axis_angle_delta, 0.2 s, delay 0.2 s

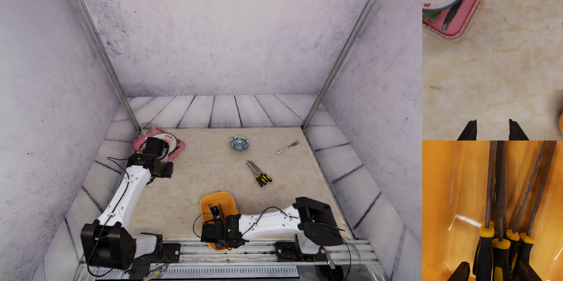R 61 21 41, 23 10 -97, 41 -91 1, 42. L 293 273 187, 40 -4 -92, -12 -99 0, 28. Camera -133 60 888, 66 1 -75, -1 -100 -1

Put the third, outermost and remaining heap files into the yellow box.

right position: 0.0 -0.1 3.0; rotation: -0.96 0.29 -0.01 0.2; gripper: 4.3
left position: 0.0 0.0 0.0; rotation: -0.14 -0.99 0.05 0.1; gripper: 2.9
